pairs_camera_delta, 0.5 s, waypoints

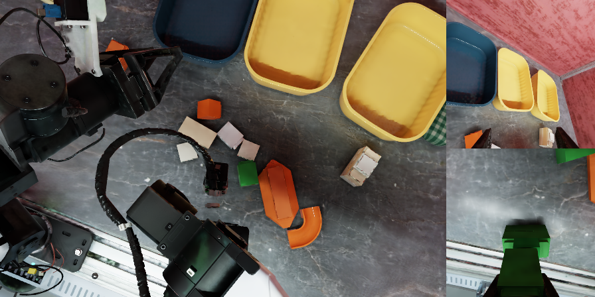R -22 144 624, -3 15 99, 99 10 2, 31. L -81 -118 518, 67 -58 47, 66 18 -73, 58. Camera 743, 2 -15 -99

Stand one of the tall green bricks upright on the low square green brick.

R: position x=+5 y=+3 z=-3 rotation rx=-0.5 ry=+0.9 rz=+0.5 grip=-31 | L: position x=+0 y=+0 z=+0 grip=+1
